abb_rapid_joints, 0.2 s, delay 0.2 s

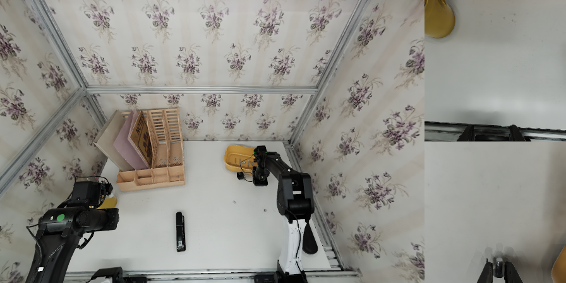R joints 1 128 95 -54 1 -84, 433 -288 20, 7 -1 -100, 100 -6 7, 9. L joints 4 56 64 -79 0 0, 181 314 211, 33 3 -94, 7 -100 -1, 28. Camera -63 -26 883, 68 -3 -73, -2 -100 2
T_ROB_R: MoveAbsJ [0.9,127.9,95.1,-54.2,1.4,-84.1], vmax, fine, tool0;
T_ROB_R: g_MoveTo 9.3;
T_ROB_L: MoveAbsJ [3.6,55.5,63.5,-78.9,0.5,0.2], vmax, fine, tool0;
T_ROB_L: g_MoveTo 28.0;

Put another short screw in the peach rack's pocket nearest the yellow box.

T_ROB_R: MoveAbsJ [0.9,125.2,97.6,-58.5,1.5,-84.1], vmax, fine, tool0;
T_ROB_R: g_MoveTo 5.1;
T_ROB_L: g_MoveTo 27.6;
